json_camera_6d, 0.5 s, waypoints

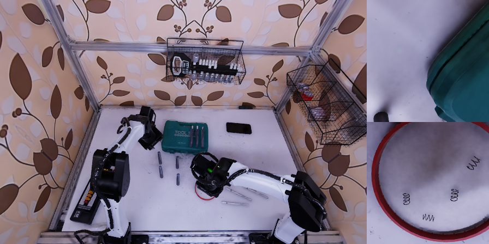R 94 296 848, -15 55 82, 85 50 -18, 21. L -134 107 951, 21 43 88, 72 -68 17, 38. Camera 909, 3 -63 -77
{"right": {"position": [0.094, 0.296, 0.848], "rotation": [0.505, -0.673, 0.540, 0.850, 0.496, -0.177], "gripper": 0.021}, "left": {"position": [-0.134, 0.107, 0.951], "rotation": [-0.667, -0.593, 0.452, 0.716, -0.679, 0.165], "gripper": 0.038}}

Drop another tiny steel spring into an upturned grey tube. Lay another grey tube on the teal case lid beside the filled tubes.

{"right": {"position": [0.094, 0.296, 0.848], "rotation": [0.505, -0.673, 0.540, 0.850, 0.496, -0.177], "gripper": 0.020}, "left": {"position": [-0.158, 0.156, 0.922], "rotation": [-0.809, -0.137, 0.572, 0.391, -0.851, 0.350], "gripper": 0.043}}
